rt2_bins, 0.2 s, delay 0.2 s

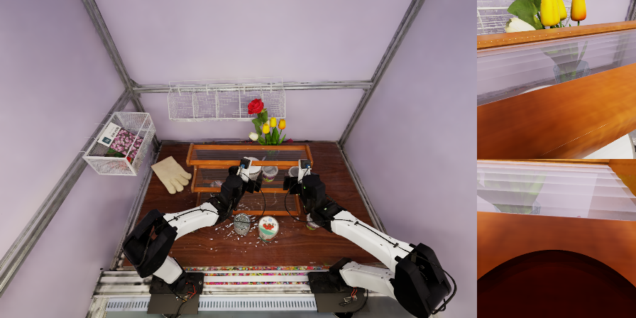R 363 -180 210, 94 5 -33, 5 -100 1, 92. L 375 15 227, 88 -44 -16, -44 -90 0, 92. Camera -123 59 891, 64 1 -77, 0 -100 -1

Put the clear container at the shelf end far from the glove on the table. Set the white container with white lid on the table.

0 128 128 128 128 127 128 0 128 128 128 128 128 128 0
